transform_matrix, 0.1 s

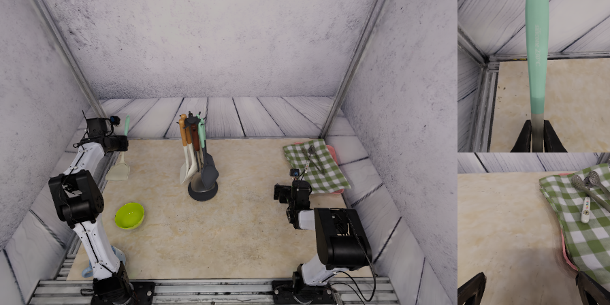R 388 -317 68, 87 -5 -50, -5 -100 1, 89. L 571 421 163, 73 -4 -68, -4 -100 1, 11. Camera -148 -54 891, 67 0 -74, -1 -100 0
right matrix: 0.497 -0.054 0.866 0.388 -0.018 -0.998 -0.052 -0.317 0.868 0.010 -0.497 0.068; gripper: 0.089
left matrix: 0.680 -0.036 0.733 0.571 -0.014 -0.999 -0.035 0.421 0.733 0.014 -0.680 0.163; gripper: 0.011

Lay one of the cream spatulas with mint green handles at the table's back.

left matrix: 0.745 -0.018 0.667 0.596 -0.007 -1.000 -0.019 0.443 0.667 0.009 -0.745 0.131; gripper: 0.006
